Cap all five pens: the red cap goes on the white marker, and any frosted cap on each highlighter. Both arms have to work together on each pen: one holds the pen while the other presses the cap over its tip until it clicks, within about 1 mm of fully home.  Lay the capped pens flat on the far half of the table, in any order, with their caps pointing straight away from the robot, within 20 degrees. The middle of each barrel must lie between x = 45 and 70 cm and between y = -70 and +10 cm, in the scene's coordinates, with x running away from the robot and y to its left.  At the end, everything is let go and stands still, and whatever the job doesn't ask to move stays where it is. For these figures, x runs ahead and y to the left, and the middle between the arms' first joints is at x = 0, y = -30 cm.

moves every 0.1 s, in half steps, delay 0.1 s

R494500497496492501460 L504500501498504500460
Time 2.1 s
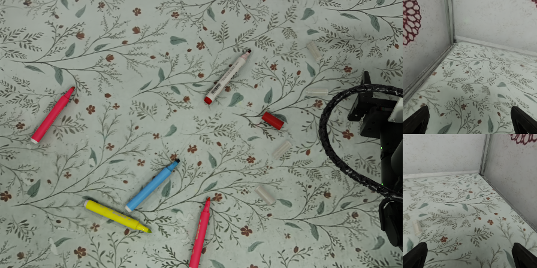C575 R580666317521525595598496480094 L388657297459537583589495546093

R489500494492486501460 L508500499496506497460
R477496490486472502461 L516498500492512497461
R466492487481460503482 L522492501488516496482
R458496483475452502490 L526484504488520496491
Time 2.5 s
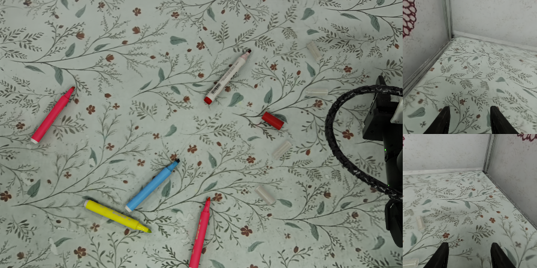C575 R579665315513530595599496487037 L390660297463543583590495543036

R450504484472446500500 L525478506490522498500
R444506485468444497500 L525482506488524498500
R442504485468442497500 L526488502486524498500
R442500481470440495500 L526488504484524500500
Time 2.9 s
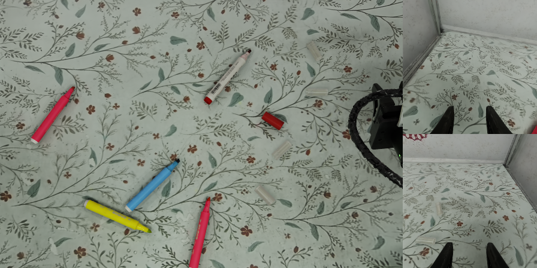C575 R574665313492542590599496511036 L394658297473549583594495534036

R445500477470440495500 L528486502486524500500
R445500473471440493500 L528486502486524500500
R444498471473440492500 L526488500486524500500
R446494469473440490500 L526486502486524500500
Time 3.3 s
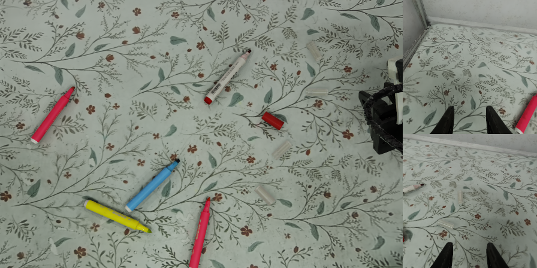C575 R568665311472555579593497536036 L398659298483556581597496524036

R448496468473442490500 L526484502486524502500
R451502466474442488500 L526484500486524502500
R453506464474442488500 L529484498486524502500
R454506460474442486500 L531486499486524502500
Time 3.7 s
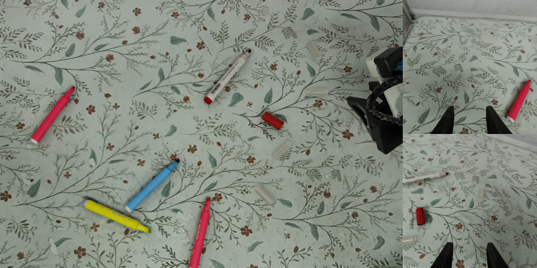C575 R563664309458566563581496559036 L401659299491563577599496514036

R454502460474442484500 L531486499486526502500
R452498458476442484500 L531484499486526502500
R452500456476442482500 L533486499486526502500
R454502454478442482500 L535492499483526503500
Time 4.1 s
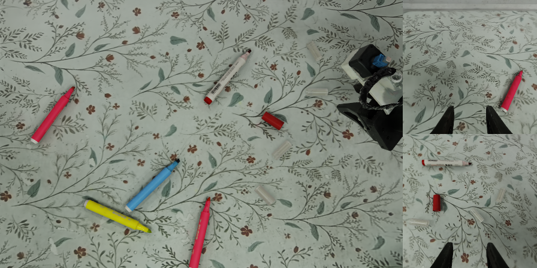C575 R558663308452576544563495577036 L404657299498568573600497505036

R457502453479442481500 L535496497483526503500
R461500453479444481500 L535502497481526503500
R465500454481444477500 L533504497482526501500
R469502455482446475500 L535506495479526503500
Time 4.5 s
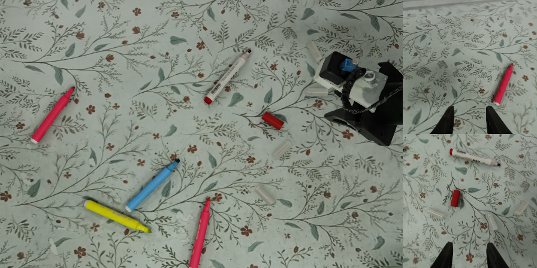C575 R552663305450583526539495592036 L409657300505574568600499494036

R471504453484446473500 L535504495481526503500
R475504456484448471500 L535504495481528503500
R476502456486448472500 L533506495481526503500
R480502456488448470500 L531506495479526503500
